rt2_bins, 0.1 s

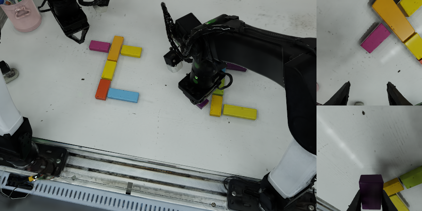R 224 -99 59, -1 -1 -100, 82 -58 -1, 28. L 347 262 90, -1 1 -100, -73 -68 0, 54. Camera -131 -61 720, 43 8 -90, 18 -98 0

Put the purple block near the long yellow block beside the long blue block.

0 140 128 128 128 127 136 208 128 128 128 128 128 128 104
